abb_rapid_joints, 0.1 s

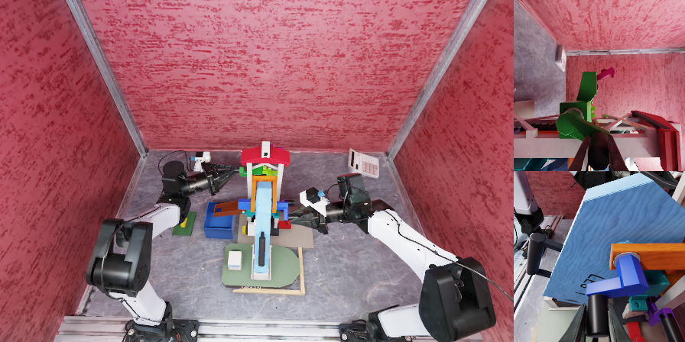R joints 16 82 56 -24 -63 -47, 273 -72 218, 3 93 -36, 100 -3 0, 19. L joints -6 97 51 45 56 -90, 417 122 260, 47 -88 -1, 1 -1 100, 18. Camera -122 37 898, 65 1 -76, 2 -100 1
T_ROB_R: MoveAbsJ [15.8,82.0,55.6,-23.9,-63.2,-47.2], vmax, fine, tool0;
T_ROB_R: g_MoveTo 19.1;
T_ROB_L: MoveAbsJ [-6.0,96.6,51.4,44.7,56.2,-90.3], vmax, fine, tool0;
T_ROB_L: g_MoveTo 17.5;

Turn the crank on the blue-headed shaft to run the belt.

T_ROB_R: MoveAbsJ [16.0,80.8,56.5,-25.9,-63.6,-46.2], vmax, fine, tool0;
T_ROB_R: g_MoveTo 16.3;
T_ROB_L: g_MoveTo 0.0;
